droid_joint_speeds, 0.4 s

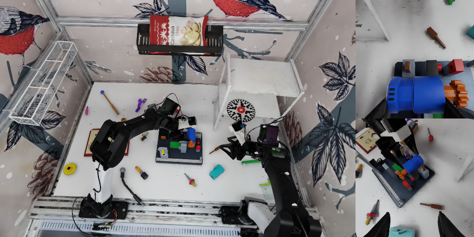R joints -8 61 43 -40 -47 -34, 259 -215 171, 44 68 -59, 71 -66 -23, 59. L joints -33 121 86 -25 38 48, 353 -53 76, -1 -72 -69, -100 3 -1, 65. Camera -108 -19 932, 54 2 -84, 4 -100 0

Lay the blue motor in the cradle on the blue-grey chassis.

[0.00, 0.00, 0.00, 0.00, 0.00, 0.00, 0.36, -0.01, -0.01, -0.01, 0.01, -0.01, -0.01, 0.12]
